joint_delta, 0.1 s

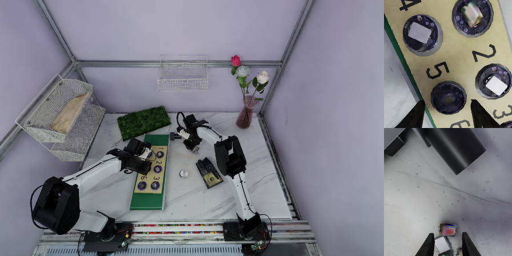R joints 27 133 107 -49 -6 -21, 446 -55 30, 18 21 -96, 75 -66 -1, 33. L joints -23 83 51 -39 -1 0, 284 184 77, 30 -12 -94, -39 -92 -1, 57. Camera -126 -59 897, 63 -1 -77, -1 -100 0

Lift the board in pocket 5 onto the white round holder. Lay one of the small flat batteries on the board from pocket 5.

R502503491513501502500 L502501487516501504501
